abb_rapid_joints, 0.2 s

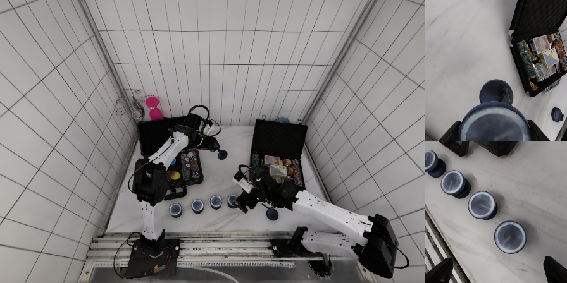R joints 47 66 45 -33 -11 2, 182 -62 142, 25 54 -80, 77 -62 -18, 92. L joints -20 114 101 -46 31 -7, 431 54 189, 24 -64 -73, -46 -74 49, 61. Camera -122 66 892, 64 -1 -77, -1 -100 0
T_ROB_R: MoveAbsJ [47.3,65.9,45.0,-32.9,-11.4,2.5], vmax, fine, tool0;
T_ROB_R: g_MoveTo 91.5;
T_ROB_L: MoveAbsJ [-20.3,113.5,101.0,-45.9,31.4,-6.7], vmax, fine, tool0;
T_ROB_L: g_MoveTo 60.9;

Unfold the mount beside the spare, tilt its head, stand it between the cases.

T_ROB_R: MoveAbsJ [50.8,73.0,50.3,-38.2,-4.1,6.6], vmax, fine, tool0;
T_ROB_R: g_MoveTo 91.6;
T_ROB_L: MoveAbsJ [-21.8,121.8,111.2,-55.4,22.3,-3.0], vmax, fine, tool0;
T_ROB_L: g_MoveTo 20.2;
